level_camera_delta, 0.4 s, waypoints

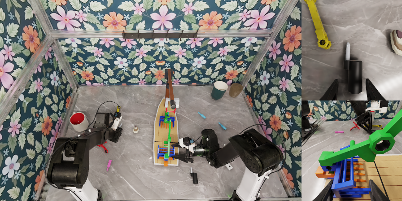R 118 841 354, -96 26 6, 6 1 100, 55. L -191 875 477, 22 83 51, 91 1 -40, 45. Camera 900, 0 78 63, 100 0 0

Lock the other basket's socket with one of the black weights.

R500500500500500500489 L505509507502500500501
